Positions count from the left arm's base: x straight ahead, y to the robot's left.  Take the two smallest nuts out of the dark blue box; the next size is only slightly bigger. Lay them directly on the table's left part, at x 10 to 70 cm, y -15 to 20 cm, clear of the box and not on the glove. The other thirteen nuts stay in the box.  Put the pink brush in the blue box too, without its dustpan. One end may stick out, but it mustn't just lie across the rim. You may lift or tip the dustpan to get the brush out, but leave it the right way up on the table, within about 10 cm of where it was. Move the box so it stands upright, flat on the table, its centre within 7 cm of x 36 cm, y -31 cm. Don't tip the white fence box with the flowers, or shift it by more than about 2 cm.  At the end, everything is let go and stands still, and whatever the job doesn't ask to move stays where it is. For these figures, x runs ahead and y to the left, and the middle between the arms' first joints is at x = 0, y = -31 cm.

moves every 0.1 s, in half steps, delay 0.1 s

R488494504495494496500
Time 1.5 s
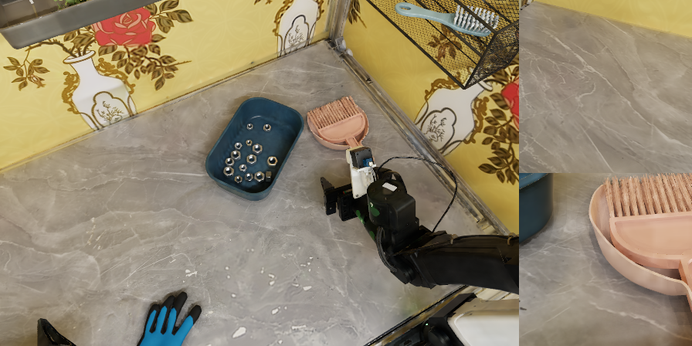C563 R543670336474545585595496531090 L400657254441520578577486562090

R478488507490488493500
R458472517483478488491
R445462523480470483491
R439468518473466477489
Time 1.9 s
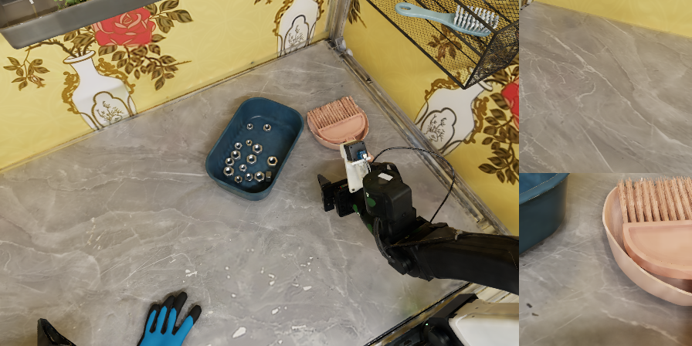C563 R538666339470550581592494538082 L400657254441520578577486562090

R442482509465462473493
R444492499460462470490
R446498498459460468493
R446502495458460467490
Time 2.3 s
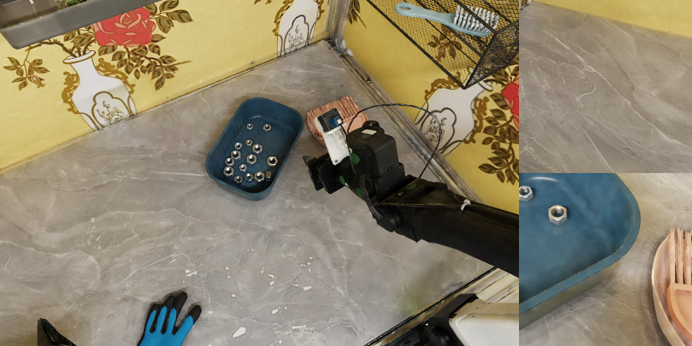C563 R528658345463563569584491553069 L400657254441520578577486562090

R447502492459458468493
R446496491459458468491
R445492486459458471494
R446492485459458471491
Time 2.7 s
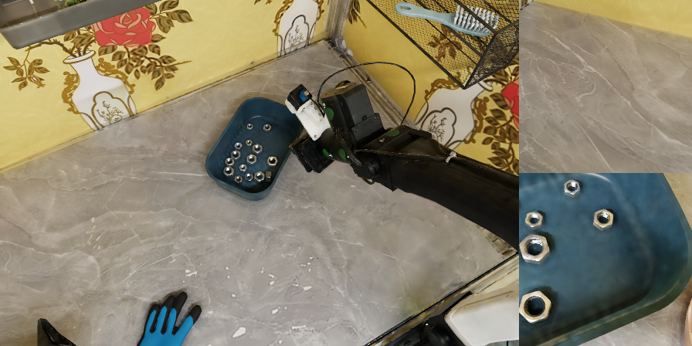C563 R519653350462577551572490569058 L400657254441520578577486562090

R454496482463462473493
R471504474468470477500
R479508471470472480495
R481506474474476482500
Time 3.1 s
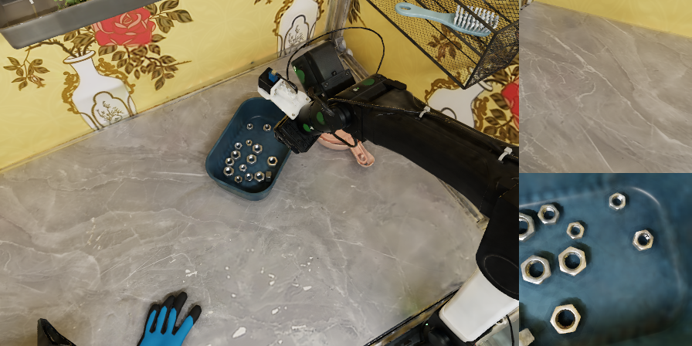C563 R512651351464586535561493579049 L400657254441520578577486562090

R477500482476478485500
R483502480482482489500
R486504478483484490500
R489504478483486490500
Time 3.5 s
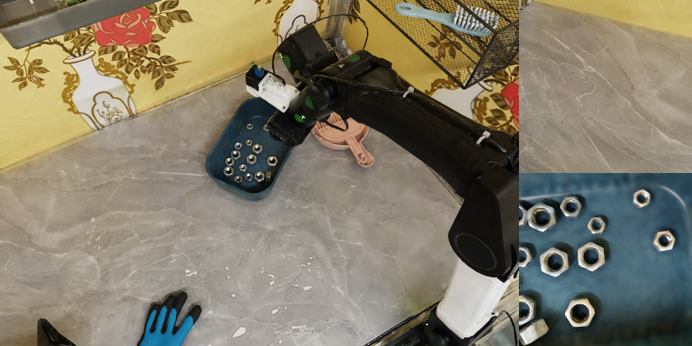C563 R510649351467590526555496584047 L400657254441520578577486562090

R482500486484486492500
R483500488487486492500
R485502484487486492500
R487502482487486492500
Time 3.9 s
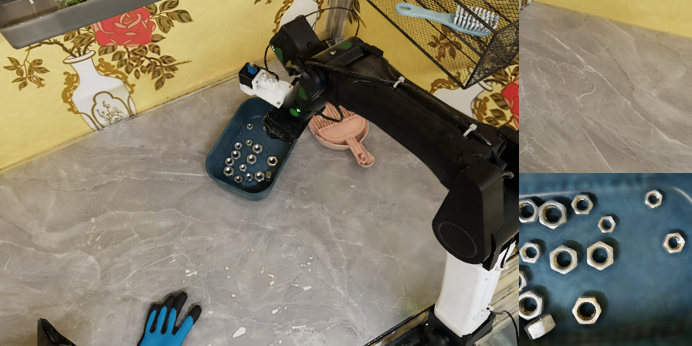C563 R508648352468592522551497586047 L400657254441520578577486562090

R488504484488488494500
R491506484490492497500
R494508482490494497500
R494508485492494499500
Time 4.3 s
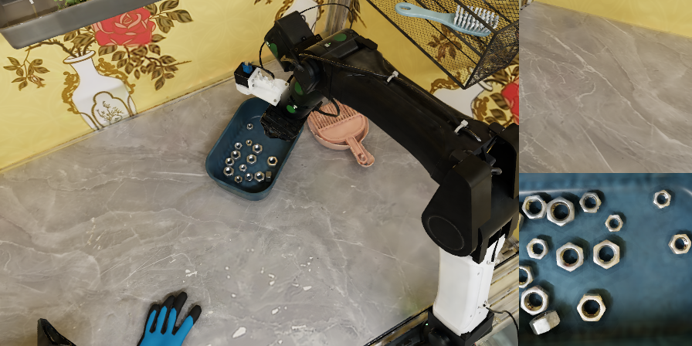C563 R507648352470593519549498587047 L400657254441520578577486562090

R492506486494494499500
R492506489494494499500
R492506489494494499500
R492506489494494499500
R492506489494496499500
R492506489494496499500
R490506490494496499500
R490506490494496499500
R490504490496496501500
R493504490496496501500
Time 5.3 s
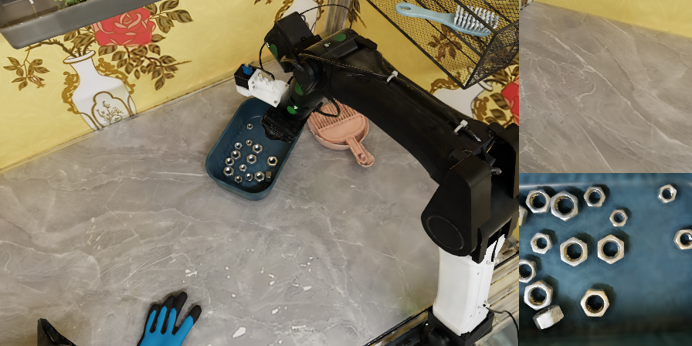C563 R507648351470594518548499588047 L400657254441520578577486562090

R493504490496496501500
R493506490496496501500
R493506490496496501500
R493506490496496501500
R493506490496496501500
R493504490496496501500
R493506490494496499500
R494506492
R495504494
R496502495
